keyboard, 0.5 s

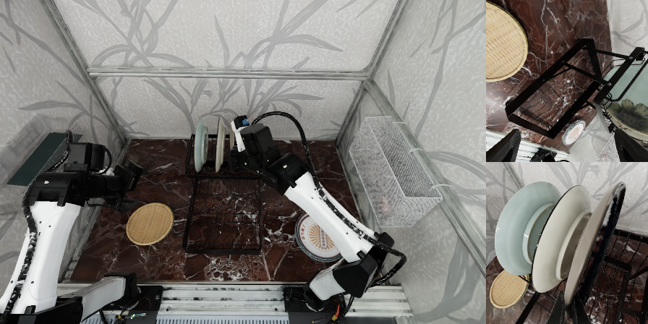R -25 525 471, -48 52 71, 87 18 46, 7. L -302 582 380, 34 79 51, 40 -62 68, 94. Camera 883, 1 77 64, 100 -1 0

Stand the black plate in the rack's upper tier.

R> d6 f39 s3 k2 l1 x7
